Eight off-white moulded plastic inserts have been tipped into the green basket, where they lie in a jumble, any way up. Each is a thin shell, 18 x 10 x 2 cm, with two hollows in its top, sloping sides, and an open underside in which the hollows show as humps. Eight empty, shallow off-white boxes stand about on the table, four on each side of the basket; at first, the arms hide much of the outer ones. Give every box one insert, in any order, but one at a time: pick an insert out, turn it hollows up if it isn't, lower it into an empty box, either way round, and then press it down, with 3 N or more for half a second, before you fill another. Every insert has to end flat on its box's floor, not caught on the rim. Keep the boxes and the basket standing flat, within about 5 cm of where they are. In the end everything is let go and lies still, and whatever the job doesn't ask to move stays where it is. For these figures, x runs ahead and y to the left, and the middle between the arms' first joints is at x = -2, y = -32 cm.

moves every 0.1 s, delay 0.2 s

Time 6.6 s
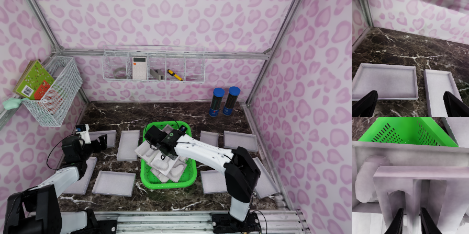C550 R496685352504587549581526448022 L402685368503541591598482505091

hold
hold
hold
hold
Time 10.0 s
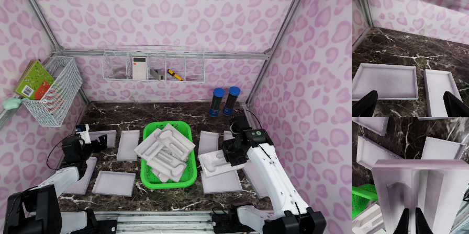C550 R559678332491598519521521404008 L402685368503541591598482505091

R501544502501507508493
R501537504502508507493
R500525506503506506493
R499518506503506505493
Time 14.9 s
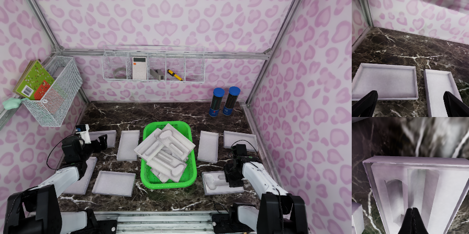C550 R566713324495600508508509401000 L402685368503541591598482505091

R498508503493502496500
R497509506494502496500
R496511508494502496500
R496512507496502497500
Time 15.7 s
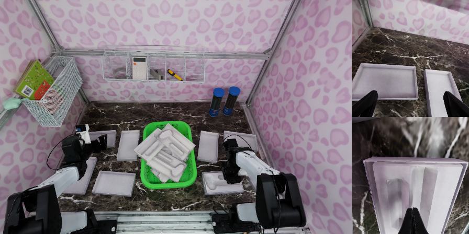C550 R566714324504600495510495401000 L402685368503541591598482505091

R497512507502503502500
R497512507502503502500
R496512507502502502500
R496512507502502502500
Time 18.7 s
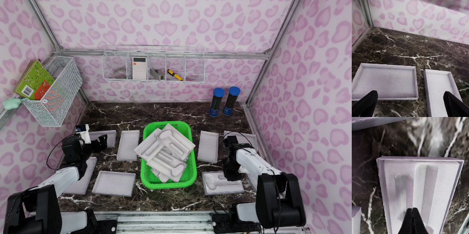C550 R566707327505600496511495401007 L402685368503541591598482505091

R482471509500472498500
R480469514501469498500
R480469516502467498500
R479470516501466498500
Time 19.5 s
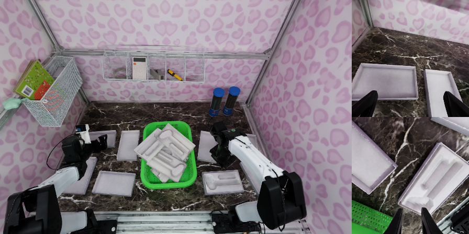C550 R552690338508599507566500425024 L402685368503541591598482505091

R477474517502465496500
R476473517503464496500
R475472518503464497500
R475473518503464497500
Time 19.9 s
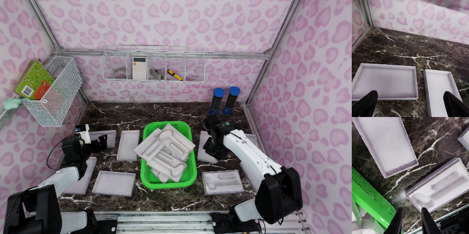C550 R544683344506599514588501452024 L402685368503541591598482505091

R475474518503464497500
R473476518502464497500
R473477519502464497500
R471479519503463497500
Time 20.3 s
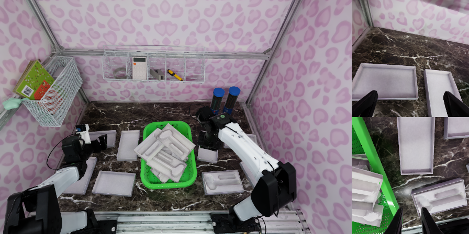C550 R537674350503598520599500486024 L402685368503541591598482505091

R470480518503463498500
R468481517503462498500
R467482517503462499500
R466488517502462499500
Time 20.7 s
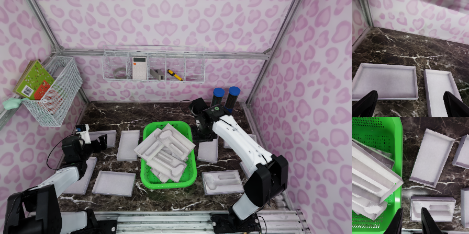C550 R529668357499597525598496521024 L402685368503541591598482505091

R466494517502462499500
R466503517501464499500
R466509517501466499500
R469512515501471500500
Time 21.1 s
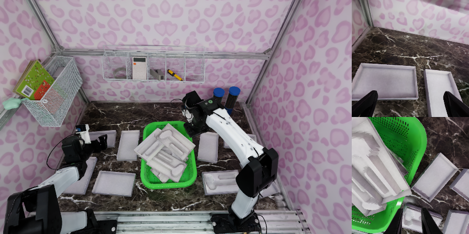C550 R521666363495597525584491553024 L402685368503541591598482505091

R470512516502474501500
R474508514503480503500
R477505513503484504500
R481500509503489505500
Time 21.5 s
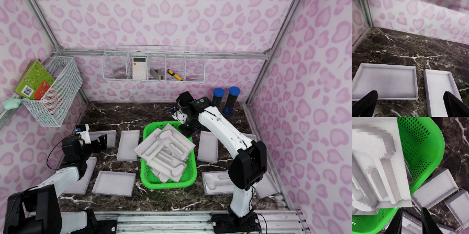C550 R515672366493597522568488573024 L402685368503541591598482505091

R484498507502493505500
R486497504501496505500
R487498503500497505500
R488498503500498505500
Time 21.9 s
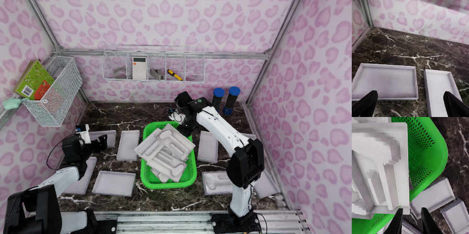C550 R514673367491597524562487577024 L402685368503541591598482505091

R488498503500498505500
R489498503500499504500
R492497502500499503500
R496498501
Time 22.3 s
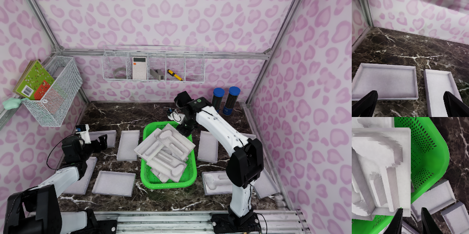C550 R512673368488597523561489578024 L402685368503541591598482505091

hold
hold
hold
hold
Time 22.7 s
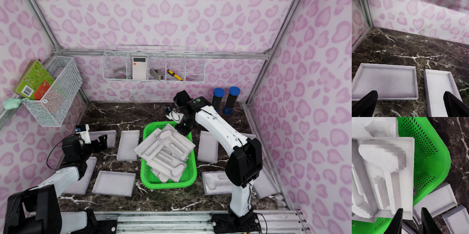C550 R510672368486596523561490579024 L402685368503541591598482505091

R503511503501501498500
R504520505501502497500
R504522505501502497500
R504523504501502497500
R503520505502502498500
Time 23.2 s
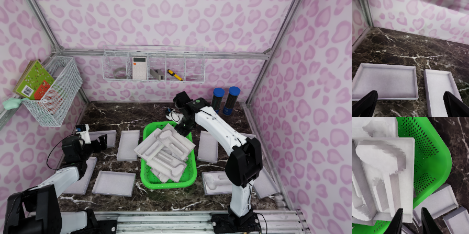C550 R510676368487596523561490579024 L402685368503541591598482505091

R503517504
R503515504
R502513504
R502514503
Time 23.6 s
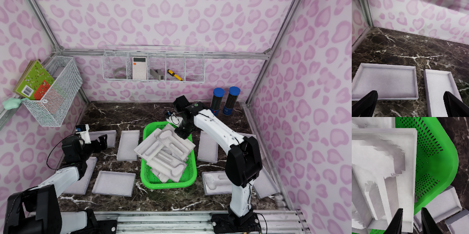C550 R510680370487596524561489579024 L402685368503541591598482505091

R503513502
R502514501501501499500
R502515501
R502514500500501500500
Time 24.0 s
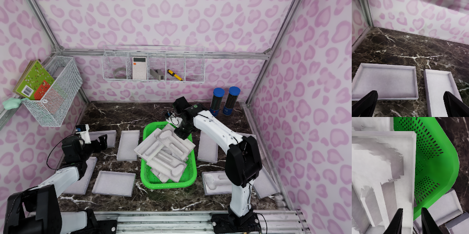C550 R509683371486596525561488578024 L402685368503541591598482505091

R501508501
R502506501
R503505500
R504505499
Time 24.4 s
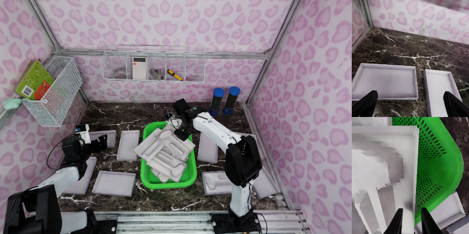C550 R509685371486596526561488578024 L402685368503541591598482505091

R504506498
R504506497
R503504498
R503502499
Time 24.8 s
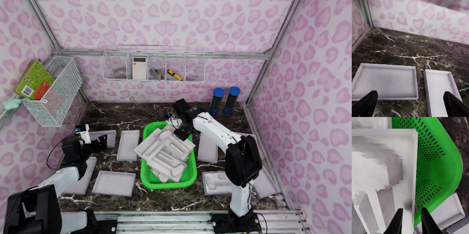C550 R509686371486596526561488578024 L402685368503541591598482505091

hold
hold
hold
hold
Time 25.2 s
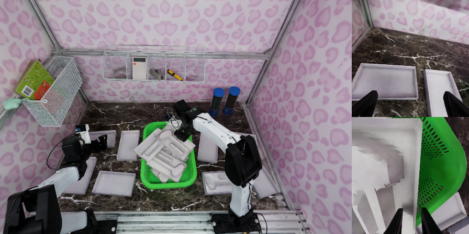C550 R509687370486596525561488578024 L402685368503541591598482505091

hold
R500499500501500500476
R500499500501500500476
R500498500501500500491
hold
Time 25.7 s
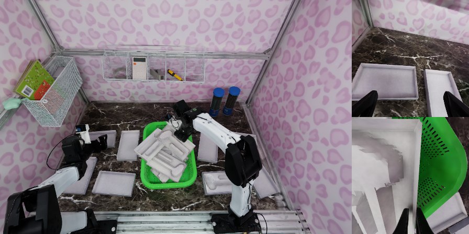C550 R509687370486596525561488578003 L402685368503541591598482505091

hold
hold
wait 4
R500493500501499500498 L502499500499501500460
R500487499503498501498 L504499500499502499460
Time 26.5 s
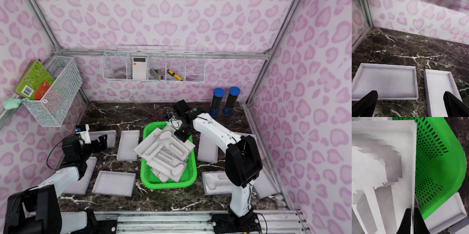C550 R509687370486596525561488578003 L402685368503541591598482505091

R499474498505496502498 L509497500498503498460
R498462497508494503498 L513494501497505498470
R496446494512490504498 L518489501497507497478
R494434492515487505498 L522484501497509496493
